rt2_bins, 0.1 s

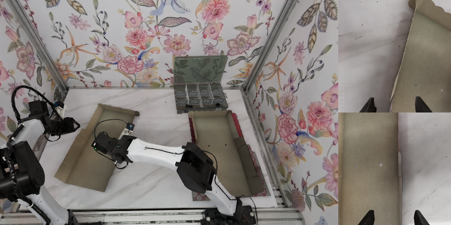R 308 129 118, 57 14 -81, -29 -88 -36, 46. L 444 359 111, 49 -29 -82, -3 -95 32, 46. Camera -108 -28 900, 60 -8 -79, -11 -99 2

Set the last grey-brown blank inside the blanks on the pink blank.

0 128 128 129 128 128 128 132 127 130 124 127 126 123 132
